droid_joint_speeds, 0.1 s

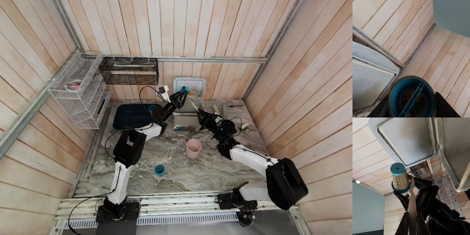R joints 21 77 37 46 -7 114, 394 -132 285, 88 47 9, -12 40 -91, 9. L joints -31 130 89 73 20 -55, 497 -58 331, 51 -70 50, -79 -16 58, 56. Camera -92 52 865, 61 -8 -79, -9 -100 3

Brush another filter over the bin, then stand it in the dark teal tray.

[-0.07, -0.01, 0.01, -0.10, 0.03, -0.03, 1.00, 0.17, -0.01, 0.00, 0.04, 0.17, -0.21, 0.83]
